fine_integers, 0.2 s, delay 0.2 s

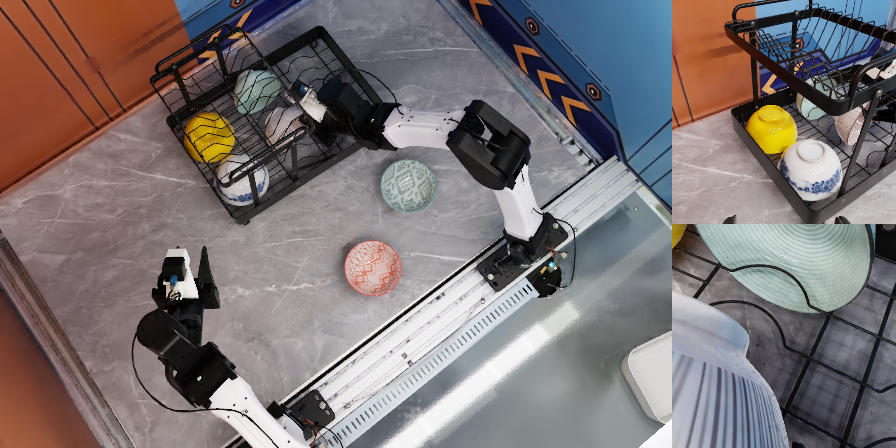R 499 -112 67, 69 28 -67, 40 -91 4, 10. L 328 247 271, 80 -57 -22, -58 -82 1, 41. Camera -53 215 1426, 23 -17 -96, -60 -80 0
49894,-11191,6747,-26913,-5907,-12064,955,32772,24750,27108,20900,-6572,16680,4079

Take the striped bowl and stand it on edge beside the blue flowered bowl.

49713,-11163,5600,-26967,-5453,-12049,0,32772,24750,27108,20900,-6572,16680,4112
